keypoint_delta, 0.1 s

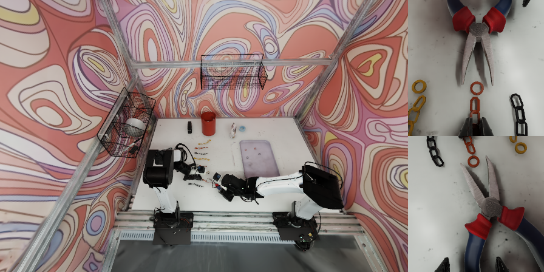R 68 852 302, -47 83 31, 56 0 83, 40. L -58 866 376, 68 71 -19, -26 0 -97, 8. Camera 880, -3 78 63, 100 4 0

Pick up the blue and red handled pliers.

R499507501495499496498498505 L500500500501500504499500496
